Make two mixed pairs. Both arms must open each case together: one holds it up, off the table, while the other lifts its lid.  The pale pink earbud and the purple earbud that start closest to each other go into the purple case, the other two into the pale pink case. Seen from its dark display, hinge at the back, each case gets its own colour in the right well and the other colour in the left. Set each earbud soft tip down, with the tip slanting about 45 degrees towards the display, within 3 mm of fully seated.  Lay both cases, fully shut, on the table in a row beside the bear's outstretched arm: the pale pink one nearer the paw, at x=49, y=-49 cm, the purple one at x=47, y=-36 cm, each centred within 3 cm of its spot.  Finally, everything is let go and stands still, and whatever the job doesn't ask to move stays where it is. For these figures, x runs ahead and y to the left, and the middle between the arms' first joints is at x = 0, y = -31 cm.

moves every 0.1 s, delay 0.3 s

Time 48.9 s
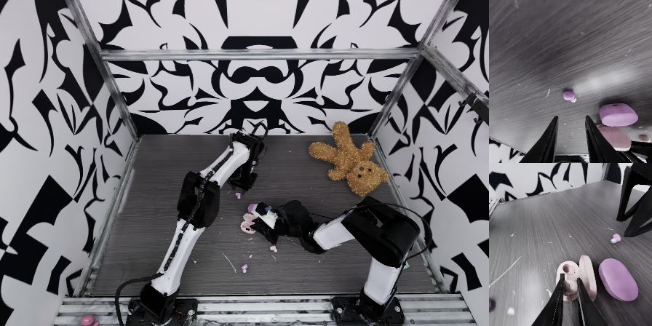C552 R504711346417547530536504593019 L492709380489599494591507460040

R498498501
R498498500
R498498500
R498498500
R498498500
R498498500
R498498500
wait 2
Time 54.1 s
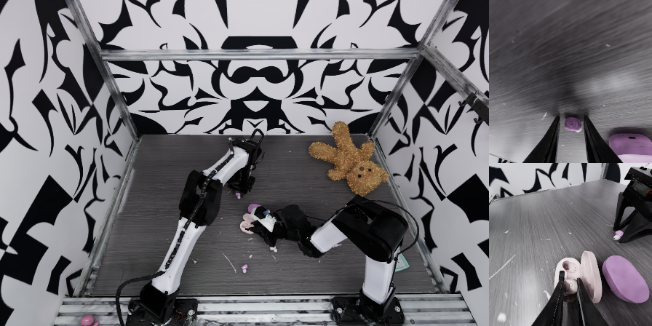C552 R504715346418547532537502593019 L491720383489599493594508466035

L500500500500500500494
L500500500500500500494
L500499500500500500494
L500500500500500500494
L500500500500500500494
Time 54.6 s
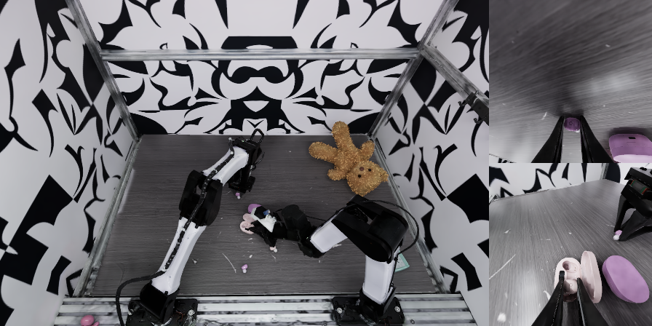C552 R503715346418547532537502593019 L491720383489599493594508466023

L500500500500500500494
L500500500500500500495
L500500500500500500495
L500500500500500500507
hold
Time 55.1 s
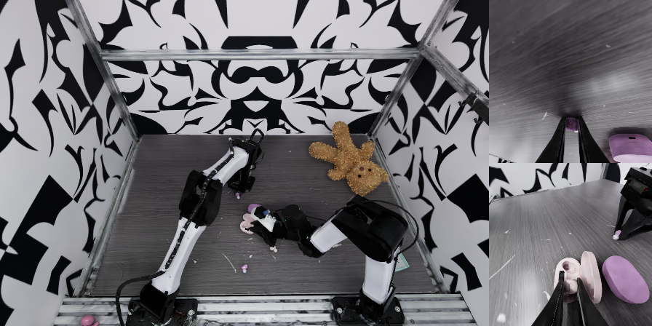C552 R503715346418547532537502593019 L491720383489599493594508466019

R500500500500500500514 L499485497501500499500
R500500500500500500508 L498471494
L496459492503500498500
L494451483500505495500
L493445476499510491500
R500494500 L495453475497515486500
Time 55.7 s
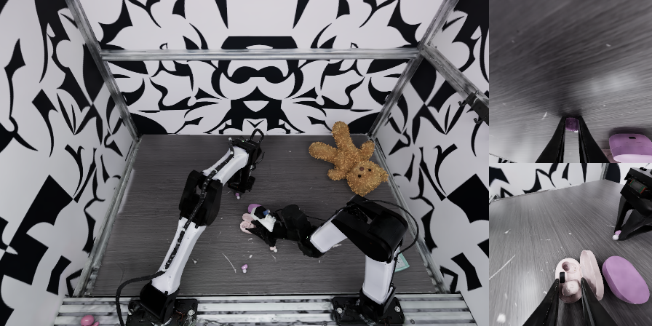C552 R503715346418547532537502593029 L491720383489599492594508466019

R500488500 L497466476496519484500
R501482500 L502478480496522482500
R501476499 L506484482498523480500
R506467496 L509484485500524478500
R512463493 L510480487502524476500
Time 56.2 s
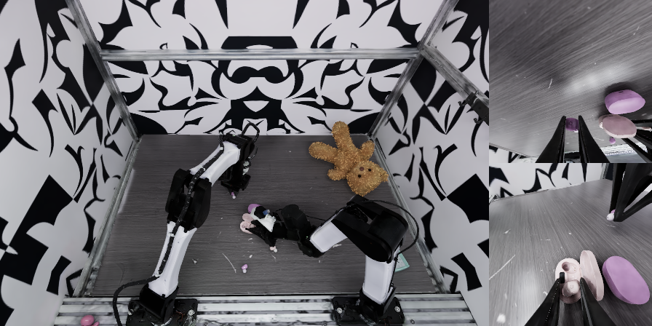C552 R503715346418548531537502593028 L487708376497599489590498456019

R516467490497505498500 L512478490504524475500
R519477486493510493500 L512479490505524475500
R518493487488517489509 L512481489506524475500
R516504488486521486509 L513482488506524474500
R513508491486524486510 L513482489507523474500
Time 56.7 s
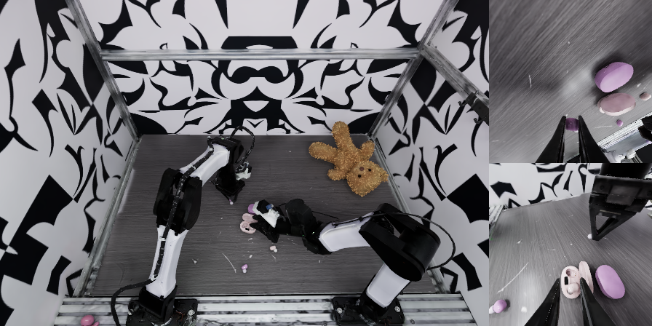C552 R505701345417545533538502593028 L486708369514597482574477437019

R512503498489527487505 L513481490508523473500
R511496502492530489508 L513480489509523473500
R511493504494531490506 L513480489510522472500
R512492504496532491509 L514479488511522472500
R513493504497532492506 L514479488512521472500
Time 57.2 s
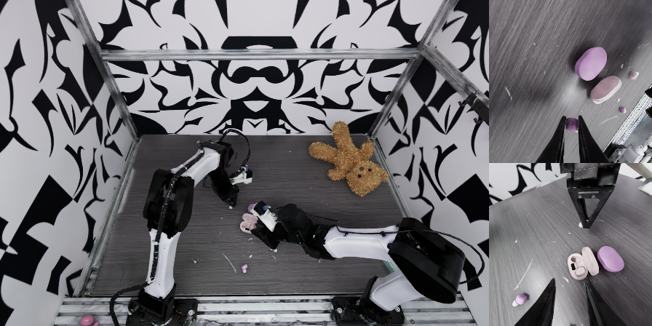C552 R506702340433562541556507582041 L487708365532592477550463422019

R514495504499533492508 L514479488513521471500
R515498504500533492505 L513479488513520471500
R515501504501534492508 L513478489514520471500
R517501503502534492506 L513478489515519470500
R517499504505534493509 L513478488516518470500
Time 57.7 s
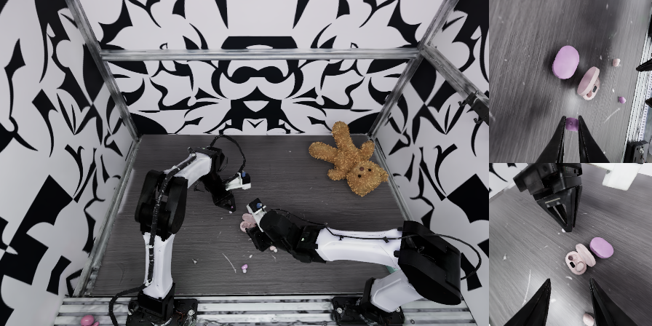C552 R505698339451569554577506563053 L488707360547584474525459412019

R518497503507533494506 L513478487516517470500
R519497503509533494508 L513478488517516469500
R519496502511532495505 L513477489518516469500
R519495502513532495508 L512478488518515469500
R520494502514531495506 L512479488519514469500
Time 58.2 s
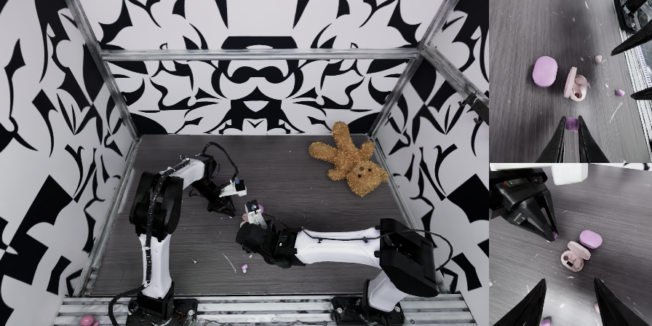C552 R503699338478571567595501530067 L489707355564571471494466406019

R521495503514525495507 L511484490516511473500
R523496503512519495500 L510487494513507478500
R523496503511514494500 L509489497510505483500
R518495503510511494500 L508493497507503485500
R514495502510509494500 L507496496505503487500
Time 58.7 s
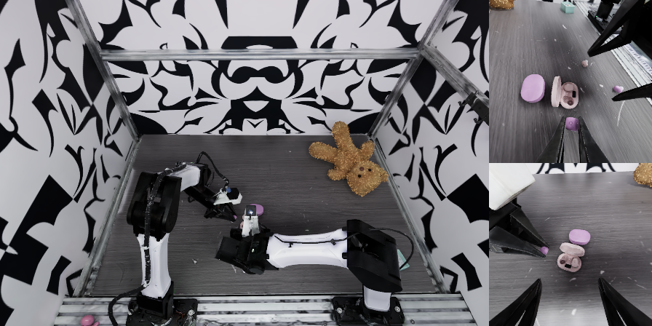C552 R502700337501565576600500499078 L490707351576558469473485405019

R513496501509508494500 L507499495504502487500
R514495502508506494500 L506498495503502489500
R513493502508504494500 L506495496502501490500
R513492503507503493500 L506492497501500491500
R512492502507502493500 L506491497500500492500
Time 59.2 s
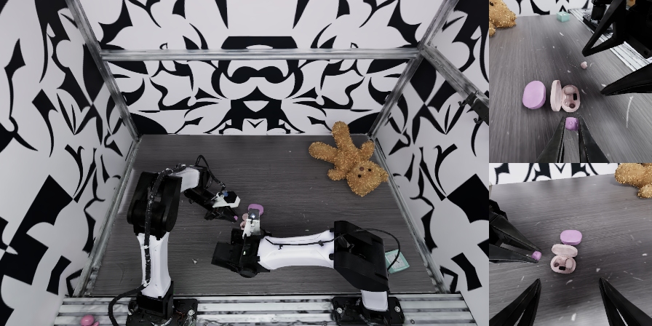C552 R504702337510562578599500487079 L491708350579553470468495406019

R511492502506501493500 L505492496499500493500
R511492502506500493500 L505492496499500493500
R511492502506500493500 L505492496499499493500
R512492502506500492500 L505492496499499493500
R512492502506500492500 L505492496499499493500
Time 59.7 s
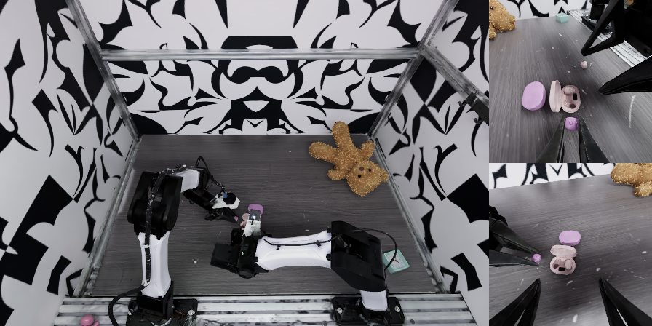C552 R504702337512561579599502484079 L491708351580552470466497406019

R512493502506500492500 L505491496499499493500
R512493502505500492500 L505491497499499493500
R512493502505500492500 L505491496498499493500
R512493502505500492500 L505490496498499493500
R512493502505500492500 L505490496498499493500
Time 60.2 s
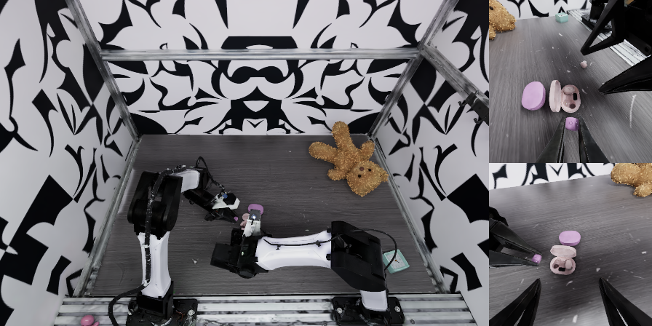C552 R504701337512560579599502484079 L491709350580552470466498406019

R512493502505500492500 L505491496498499493500
R512493502505500492500 L505491496498499493500
R511493501505500493500 L505490496499499493500
R508495501504500495500 L505491496498499493500
R505497500503500496500 L505490496498499493500
R504498500 L505490496498499493500
R504499500 L505490497499499493500
R503499500 L505490497499499493500
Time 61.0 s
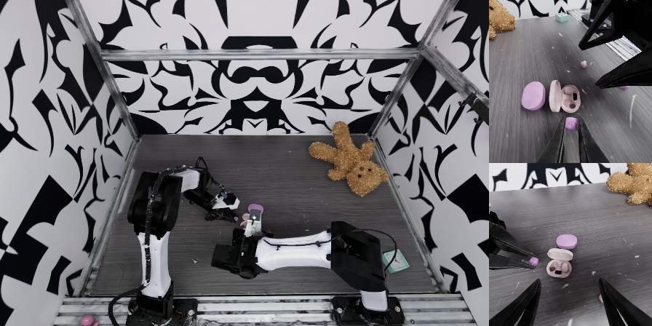C552 R506700338514557581599498484079 L491709350580552470466498406019

R502500500 L505490496499499493500
R502500500 L505490496498499493500
L505491496498499493500
L505490496498499493500
L505490496499499493500
L505490496499499493500
L505490496498499493500
L505490497499499493500
L505490497499499493500
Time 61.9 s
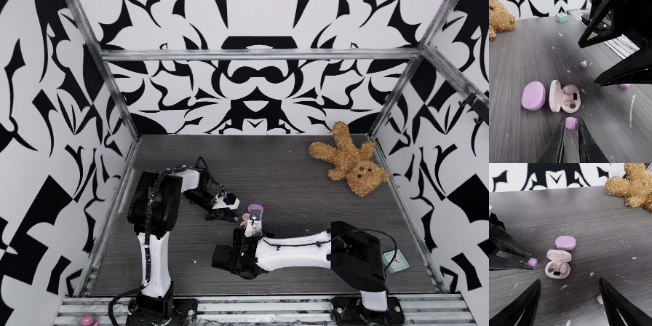C552 R507699338515556582599496484079 L491709350580552470466498406019

L505490497499499493500
L505490497498499493500
L505490497499499493500
L505491497499500494500
L504492496499500494500
L504492496499500495500
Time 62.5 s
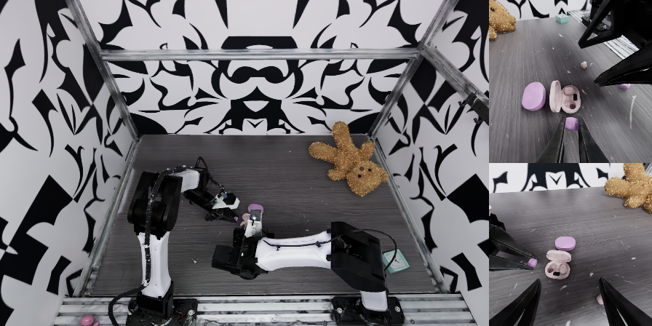C552 R507699338516555582599496484079 L491709350580552470467498406019

L513492494498498495500
L519492493497496495500
L523491493497495495500
L521485497499496495500
L519484502501497494500
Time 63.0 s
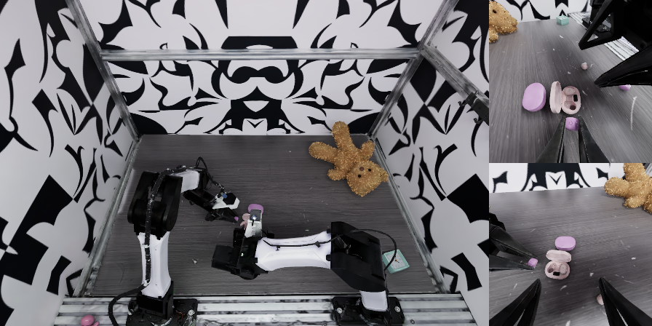C552 R507699338516555582599496484079 L491708350581551471467498406019

L516486503501497494500
L516490500501497494500
L514489497500498494500
L512490499501499494500
L510489502502500494500
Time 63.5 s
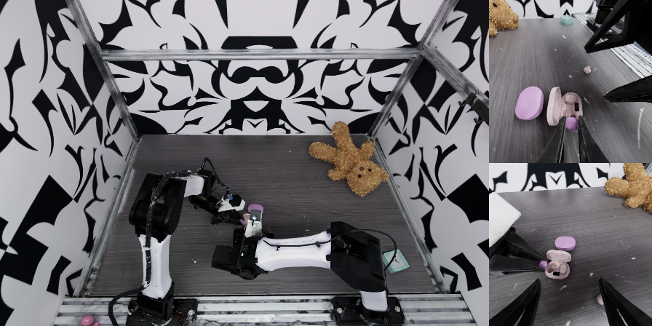C552 R507699338516555582599496484079 L496711349582550472472493404019

L508492501502500494500
L508493499502500494500
L508493498501501495500
L507492497500501495500
L507492497500501495500
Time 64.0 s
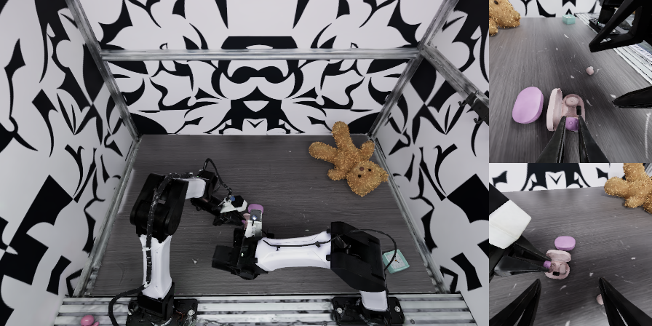C552 R507700338516555582599496484079 L498712349583550474474493404019

L507492497500501495500
L507492497500501495500
L507491497500501495500
L506492496500501495500
L505492497500501496500
L505493497500501497500
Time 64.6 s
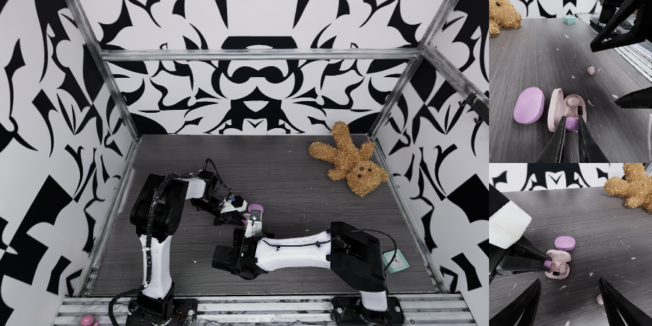C552 R507700338516555582599496484079 L498712350583549475474494404019

L504493497500501497500
L504493497500501497500
L504493497500501497500
L504493497500501497500
L504493497500501497500
L504494498500500497500
L503495498
L501496499
L501496501
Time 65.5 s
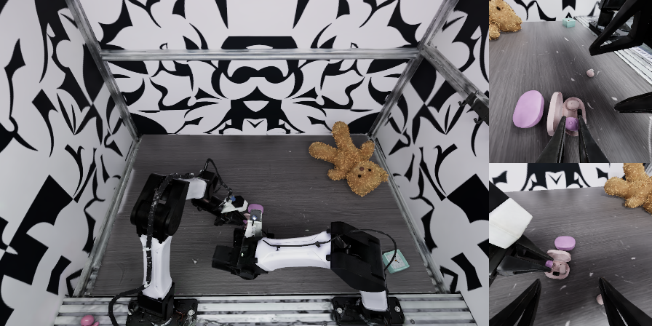C552 R507700338516555582599496484079 L499712349584548474473495404019

L501495501
L501495501
L500496501
L500496501
L501496501
L501495501
L500495502
L500495501
L500495501
L500496501
L500495501
L500495501
L500495501
L500495501
L500495501
L500496501
L500496502
L500498501
hold
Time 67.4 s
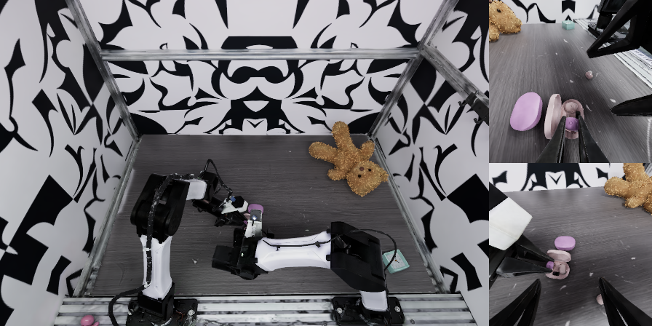C552 R507700338516555582599496484079 L500711348585546474473494404019

hold
L501502501
L501505501
L501505501
L501507501
L501509500
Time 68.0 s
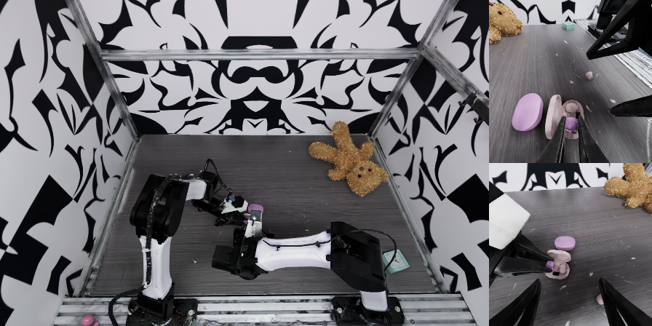C552 R507700338516555582599496484079 L500711348585546474473495404019

L501511500
L500513499
L500512499
L500512498
L500512498497501501500
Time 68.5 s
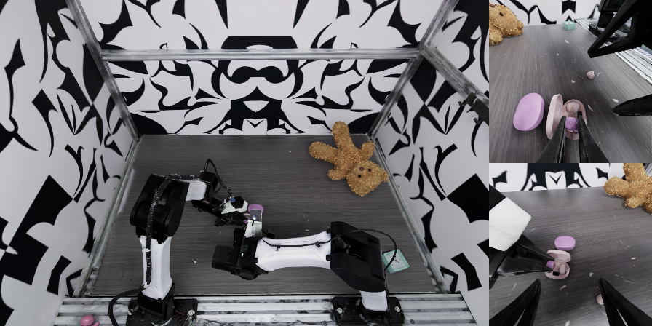C552 R507700338516555582599496484079 L500711349585546475473497404019

L500511498497501501500
L500511498497500501500
L500510498497500501500
L500510498497500501500
L500510498
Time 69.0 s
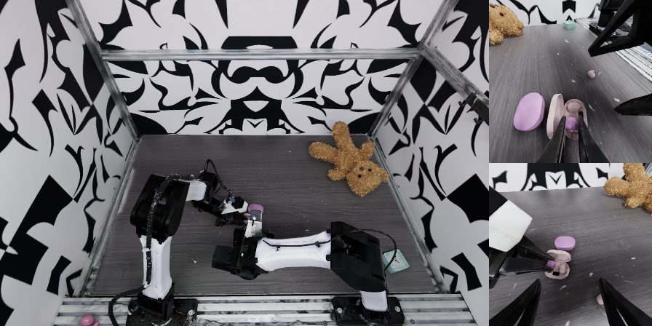C552 R507700338516555582599496484079 L500712349585546475473498404019

L500510498497501501500
L500510498
L500510498497500501500
L500510498497500501500
L500509498497500501500
L500509498
L500509498
L500509498
L500509498
L500509498
L500507499
L500503500
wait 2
L500501500500500500514
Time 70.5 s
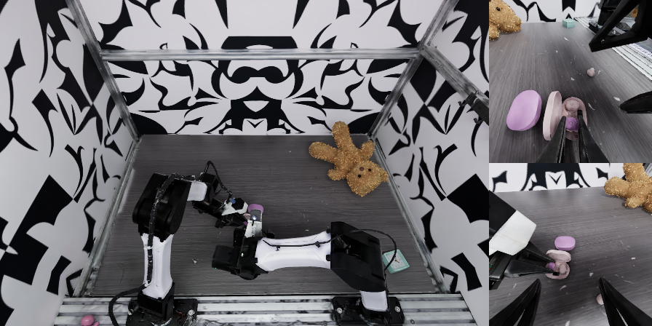C552 R507700338516555582599496484079 L500714349585546474473496404019

L500501500500500500508
hold
hold
hold
hold
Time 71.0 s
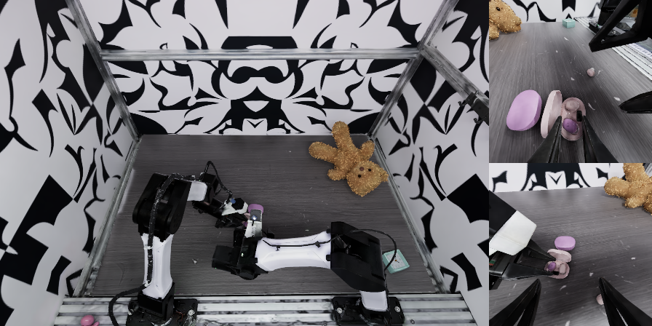C552 R507700338516555582599496484079 L500714349585546474473496404029

hold
R514495501496499500500
R528491503493497500500
R531487503491497501500
R530476506490497505500 L500495500
R528474507489496507500 L500490500
R527481504489495505500 L500488500
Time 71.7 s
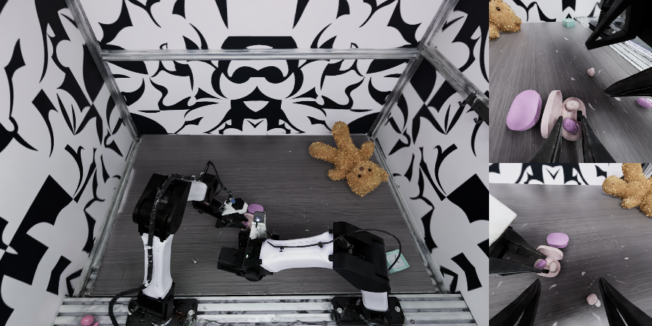C552 R511702337517556581598491485079 L500714349585546474473496404027

R529483504488494504500 L500483500
R529484503488493504500 L501478501
R525486502489493504500 L501476502
R522492502490493505500 L494467505
R519500502490493504500 L486461507
